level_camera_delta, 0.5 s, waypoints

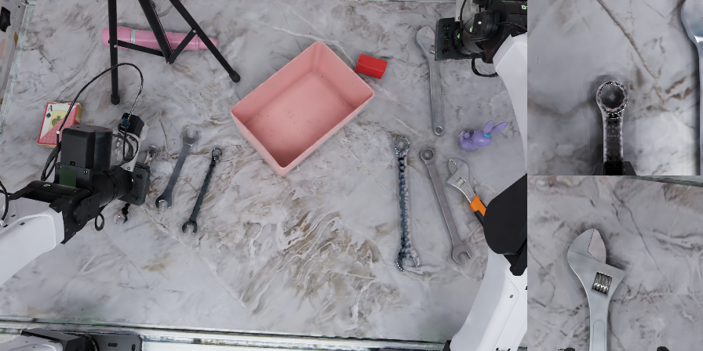R 347 628 429, 18 85 50, 98 -18 -4, 44. L -244 714 205, 15 88 45, 95 -1 -30, 12. Camera 732, -1 96 26, 100 1 0

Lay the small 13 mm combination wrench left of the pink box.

R500500500500500500501 L502499519510500499488
